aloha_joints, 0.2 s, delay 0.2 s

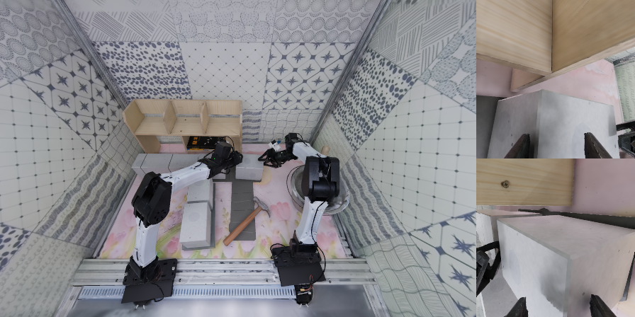R joints -9 115 87 -47 -52 9, 438 -231 124, 25 76 -60, -5 -61 -79, 48. L joints -42 123 94 -4 -1 -49, 461 -95 143, 62 -55 -56, -10 -76 64, 42. Camera -75 -44 804, 63 -6 -78, -10 -100 0
[-0.734, 2.141, 1.636, -0.074, -0.016, -0.852, 0.47, -0.163, 2.012, 1.519, -0.823, -0.902, 0.151, 0.54]

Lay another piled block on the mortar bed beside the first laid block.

[-0.755, 2.148, 1.586, -0.006, -0.025, -0.855, 0.46, -0.148, 2.037, 1.485, -0.896, -0.955, 0.164, 0.54]
